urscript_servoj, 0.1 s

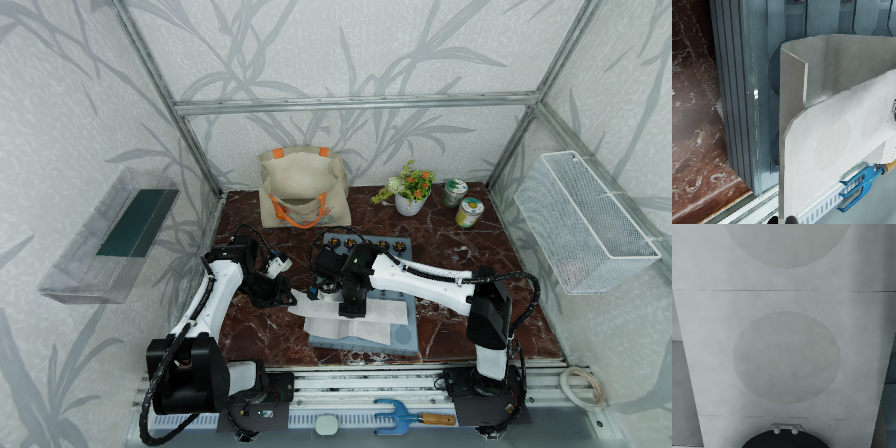R joints 62 112 98 -72 0 -23, 177 41 124, 1 6 -100, 100 -9 1, 49. L joints 1 76 57 -76 37 8, 184 200 149, -9 -62 -78, -9 -77 63, 0. Camera -106 65 881, 60 1 -80, -2 -100 -3
servoj([1.0844, 1.9583, 1.7161, -1.2510, -0.0013, -0.4021]) # right
rq_move(120) # right
servoj([0.0114, 1.3281, 0.9884, -1.3235, 0.6524, 0.1469]) # left
rq_move(254) # left

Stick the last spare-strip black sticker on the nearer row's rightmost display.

servoj([1.0853, 1.9581, 1.7135, -1.2531, -0.0052, -0.4036]) # right
rq_move(118) # right
rq_move(255) # left
